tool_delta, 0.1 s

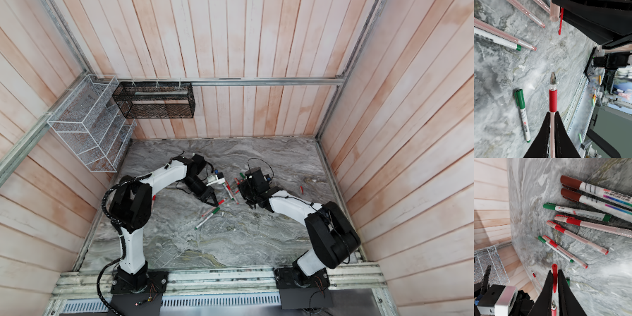R 20 799 465, -42 72 55, 44 69 -57, 9. L -94 798 390, 62 69 -37, 47 -71 -53, 7. Camera 889, 0 78 63, 100 0 0

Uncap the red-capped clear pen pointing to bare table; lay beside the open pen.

R539515486485485483491 L482480479512508494493
